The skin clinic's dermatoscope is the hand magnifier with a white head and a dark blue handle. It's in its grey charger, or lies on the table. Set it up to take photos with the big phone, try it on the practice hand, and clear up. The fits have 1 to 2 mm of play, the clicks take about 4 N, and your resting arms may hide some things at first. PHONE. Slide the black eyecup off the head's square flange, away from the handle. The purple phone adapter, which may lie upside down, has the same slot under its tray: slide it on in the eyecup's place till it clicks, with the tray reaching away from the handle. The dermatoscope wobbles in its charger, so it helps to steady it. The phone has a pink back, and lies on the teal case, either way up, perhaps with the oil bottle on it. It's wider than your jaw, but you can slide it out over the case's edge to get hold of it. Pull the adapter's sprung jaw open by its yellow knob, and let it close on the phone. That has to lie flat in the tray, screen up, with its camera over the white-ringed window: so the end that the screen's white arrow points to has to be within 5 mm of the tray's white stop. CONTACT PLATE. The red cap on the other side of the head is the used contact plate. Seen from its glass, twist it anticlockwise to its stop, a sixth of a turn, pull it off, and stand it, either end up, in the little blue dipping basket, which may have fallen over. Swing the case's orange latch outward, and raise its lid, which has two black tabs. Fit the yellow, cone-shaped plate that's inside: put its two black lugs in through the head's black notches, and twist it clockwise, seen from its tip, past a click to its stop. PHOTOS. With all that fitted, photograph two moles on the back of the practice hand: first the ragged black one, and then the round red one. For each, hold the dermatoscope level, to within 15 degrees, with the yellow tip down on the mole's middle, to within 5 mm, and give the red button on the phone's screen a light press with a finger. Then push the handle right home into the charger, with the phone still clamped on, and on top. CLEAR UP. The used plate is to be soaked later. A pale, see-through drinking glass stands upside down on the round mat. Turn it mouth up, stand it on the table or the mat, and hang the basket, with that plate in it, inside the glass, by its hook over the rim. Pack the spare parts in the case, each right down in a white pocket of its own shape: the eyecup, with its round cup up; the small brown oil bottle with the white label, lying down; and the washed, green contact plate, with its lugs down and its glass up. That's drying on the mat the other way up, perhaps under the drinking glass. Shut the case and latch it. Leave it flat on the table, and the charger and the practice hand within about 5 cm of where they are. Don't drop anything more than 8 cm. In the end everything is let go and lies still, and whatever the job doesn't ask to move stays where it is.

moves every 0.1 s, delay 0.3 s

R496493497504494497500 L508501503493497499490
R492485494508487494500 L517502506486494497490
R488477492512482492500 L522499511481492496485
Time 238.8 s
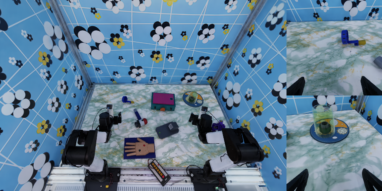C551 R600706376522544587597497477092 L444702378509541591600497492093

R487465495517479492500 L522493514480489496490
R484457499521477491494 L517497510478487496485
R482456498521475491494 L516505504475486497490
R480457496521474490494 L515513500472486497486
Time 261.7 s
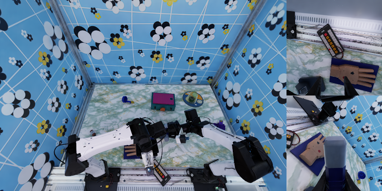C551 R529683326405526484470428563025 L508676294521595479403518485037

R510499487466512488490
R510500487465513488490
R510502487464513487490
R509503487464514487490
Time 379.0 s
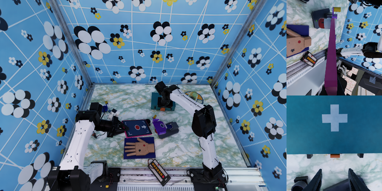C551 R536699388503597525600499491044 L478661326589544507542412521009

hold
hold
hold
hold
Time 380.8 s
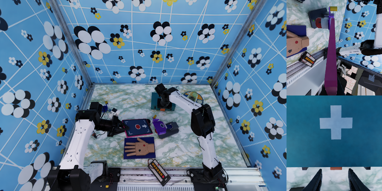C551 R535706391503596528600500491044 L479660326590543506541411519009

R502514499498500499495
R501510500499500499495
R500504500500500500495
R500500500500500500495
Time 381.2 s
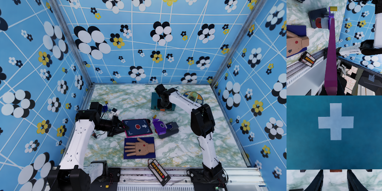C551 R536708391503596527600499491039 L479660326590543506541411519009

R500499500500500500495
R500498500500500500495
R500498500500500500495
R500498500500500500495
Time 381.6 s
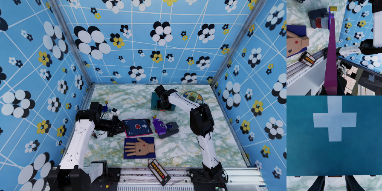C551 R536710391504596526600498491032 L479660326590543506541411519009

R500498500500500500495
R500498500500500500495
R500498500500500500495
R500498500500500500495
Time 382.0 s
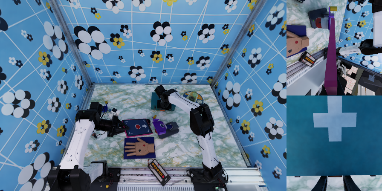C551 R536710391504596526600498491025 L479660326590543506541411519009

R500498500500500500495
R500498500500500500495
R500500497507500500508
R499501494513500499500
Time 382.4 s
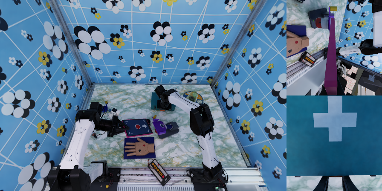C551 R536710391504596526600499491022 L479660326590543506541411519009

R500503493517500498500
R500502495519501497500
R500502495515501498500
R501503494515501498500
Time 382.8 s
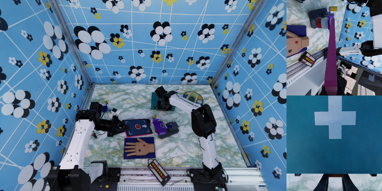C551 R536710391503594533600500492022 L479660326590543506541411519009

R501505493515501498500
R501505493514501497500
R501504494509501498500
R502504495504501498500
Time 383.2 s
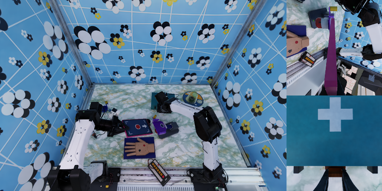C551 R536711390504588548600500492022 L479660326590543506541411519009

R502503495
R502503495
R502503495
R502503496
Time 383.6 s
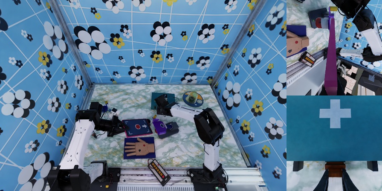C551 R536711389505583555600499492022 L479660326590543506541411519009

R502503496
R502503496
R502503496
R502503496
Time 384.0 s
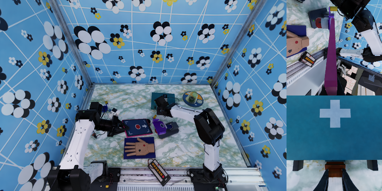C551 R536711389506582557600499491022 L479660326590543506541411519009

R502503496
R502503497
R502503497
R501502497
R501502497
R501502498
R501502498
R501501498
R501501498
R501502498
R501501498
R501501498
R501501498
R501501498
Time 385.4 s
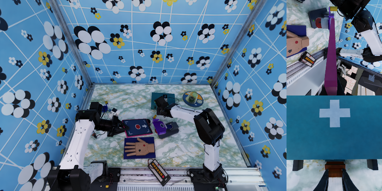C551 R536711389506582557600499491022 L479660326590543506541411519009

R501501498
R500501498499500500529
R501501498499500500529
R497497504502500501517
R490489514507499505500
R488487517508499506500
R488487517508499506500
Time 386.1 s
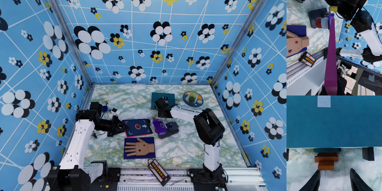C551 R539715384511586550599493491050 L479660326590543506541411519009

R489488515507499505500
R491489513506499504500
R492480505505499503500
R495473496503500502500
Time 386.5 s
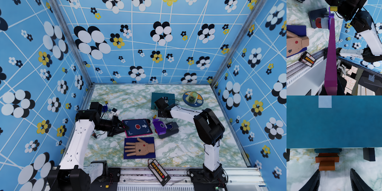C551 R538715385509585552599495491050 L479660326590543506541411519009

R497465488
R498458483
R498467485
R501481488
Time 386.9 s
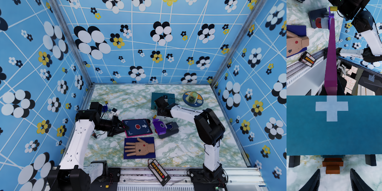C551 R537712387507583555600498491050 L479660326590543506541411519009

R517497492498501497495
R528503494498501497495
R534504495498501497495
R527501497499501498495
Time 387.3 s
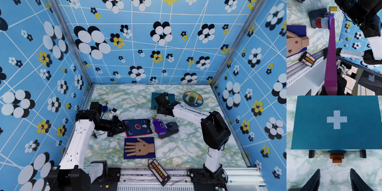C551 R535701385504582557600501492050 L479660326590543506541411519009

R520499499500500499495
R515500498501499500495
R516501496500498499495
R516501497500499499495
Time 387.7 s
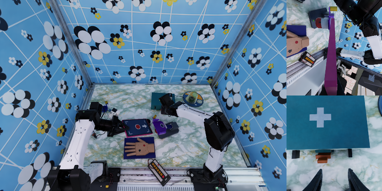C551 R542703384507583555599498490043 L479660326590543506541411519009

R514499498500499500495
R512500497500499500495
R512500497
R512500497
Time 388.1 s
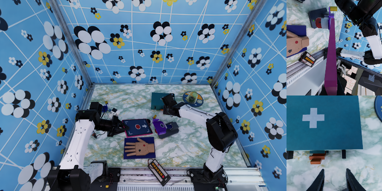C551 R546703384507583556600498490035 L479660326590543506541411519009

R511500497
R508500496
R505500496
R504500496
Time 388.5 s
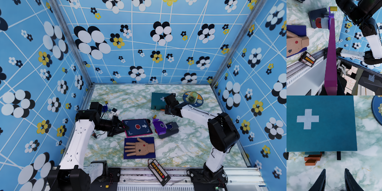C551 R549703385507583556600498491031 L479660326590543506541411519009

R504500495
R504500496
R502500498
hold
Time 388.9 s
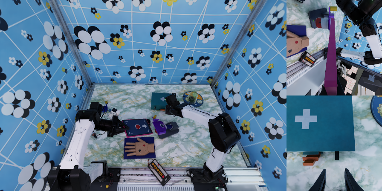C551 R550703385506583556600498491031 L479660326590543506541411519009

hold
hold
R501513509
R502524518
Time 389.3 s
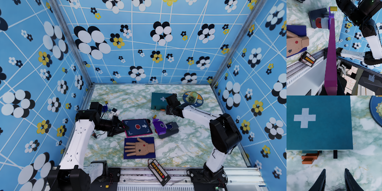C551 R551703384506583556600498491031 L479660326590543506541411519009

R502530521
R501535520
R498524513
R495512510
R495505507
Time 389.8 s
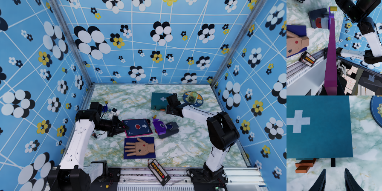C551 R552708388507582556600498490031 L479660326590543506541411519009

R496506505
R497506505
R497507504
R497506504499500500495
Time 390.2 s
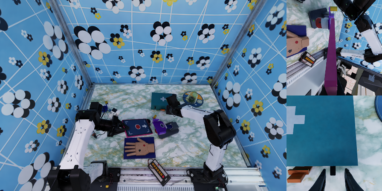C551 R552711389506582556600499491031 L479660326590543506541411519009

R498504503500500500495
R498500502500500500495
R499499501501500500495
R499499500500500500495
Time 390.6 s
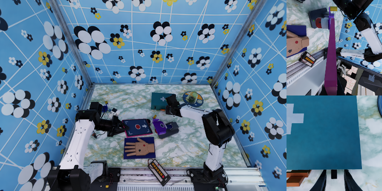C551 R552712390506583556600498491028 L479660326590543506541411519009

R500501499500500500495
R501501499500500500495
R501501499500500500495
R500501499500500500495
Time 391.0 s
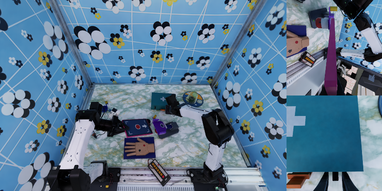C551 R551712391506582556600499491021 L479660326590543506541411520009

R500501499499500500495
R501501499499500500495
R501501499499500500495
R501501498499500500495
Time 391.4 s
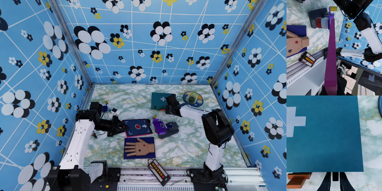C551 R551712391506582556600499491014 L479660326590543506541411520009

R500501499500500500495
R500501498499500500495
R500501499499500500495
R500492499501500500509
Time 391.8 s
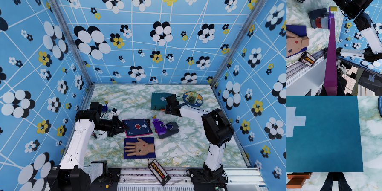C551 R551712391506582556600499491009 L479660326590543506541411520009

R500484500502500499500
R501470503504500499500
R502457507507500499500
R504445513509501499500
R504434518512501499500
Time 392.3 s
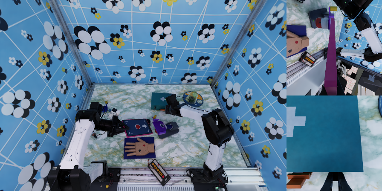C551 R551712391506582556600499491009 L479660326590543506541411520009

R504429525515501499500
R504428530517501500500
R505430536518501500500
R505431539518501500500
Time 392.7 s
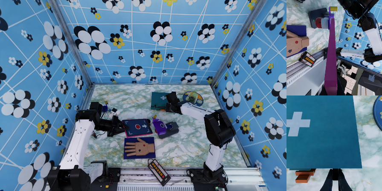C551 R551705392507582556600497492009 L479660326590543506541411520009

R506435543518501500500
R506443545517502499500
R506458545514502498500
R506468546513501498500
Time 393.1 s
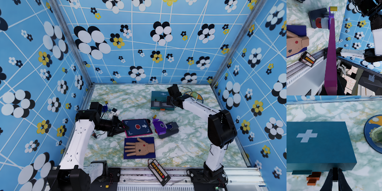C551 R552690401506576564600498493009 L479660326590543506541411520009

R507476548513501498500
R507481549512501499500
R506487537510501499500
R505492533509501499500
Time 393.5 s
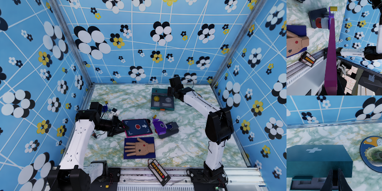C551 R553679414507568573600499492009 L479660326590543506541411520009

R505496529508501499500
R505497526507501499500
R505500524506501499500
R505501521505501499500
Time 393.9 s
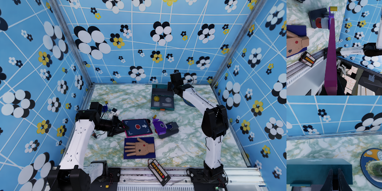C551 R554676424507562578600499492009 L479660326590543506541411520009

R505502521505502499500
R504503517504502499500
R504503514503501499500
R504504513
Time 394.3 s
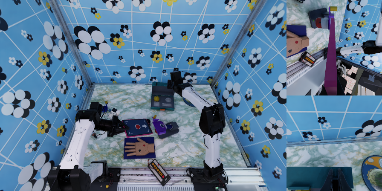C551 R554676430507558581600499492009 L479660326590543506541411520009

R504504513503501499500
R504504514503501500500
R504505514503501500500
R504505512
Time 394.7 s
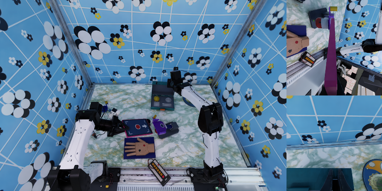C551 R555676434507556582600499492009 L479660326590543506541411520009

R504504509
R504504505
R503504504
R503504504
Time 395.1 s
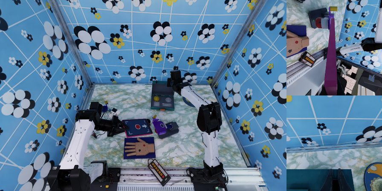C551 R555676437507555583600499492009 L479660326590543506541411520009

R504504504
R503503504
R503503503
R503503501
R503503500
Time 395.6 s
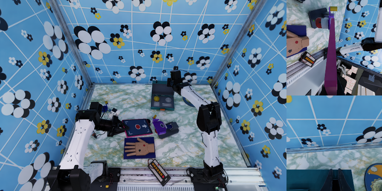C551 R555676437507554584600499492009 L479660326590543506541411520009

R502502499
R503503499
R502503499
R502502499
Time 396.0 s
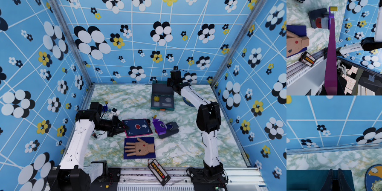C551 R555676438507553584600499492009 L479660326590543506541411520009

R502503499
R502502499
R502502499
R502502499
R502502499
R502502499499501499526 L515496500
R502502499499501499526 L529493500
R500499499500500500515 L540490500
R494492499 L541497505501496499492
R492490499503498501500 L541506512501493499492
R493490500502499501500 L541511517501492499492
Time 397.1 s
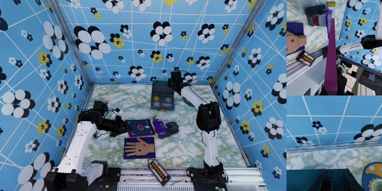C551 R558679438510556582599497490034 L484659324590543503542411518009

R495490500 L541514520503492499492
R495491500 L540514521505492498492
R495491500 L539518521506492497492
R494484491 L527511520507492497492
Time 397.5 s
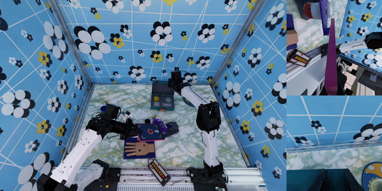C551 R558680438510556582599497490034 L497662321589545499544413521009

R494477481 L515500520508493496492
R494471472 L506494518508493496492
R495465468 L504494515507495496492
R498469478503500502500 L504495512507496497492
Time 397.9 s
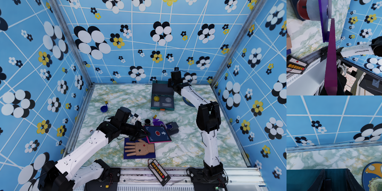C551 R557680437510556582599497490034 L507669322589546500544413523009

R501478487503501501500 L503496510506497497492
R499492486501493500500 L503496509506498497492
R494501479500485499500 L502495507505499497492
R488499474500478499500 L502494504504500498492
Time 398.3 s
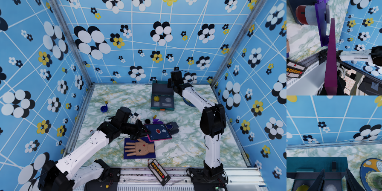C551 R555673430508555583600497492034 L508668324589545503543413523009

R484487476504473501500 L501495502503500499492
R481479478506471502500 L500497501
R481481478506470502500 L500498500
R482485478505470501500 L500498500
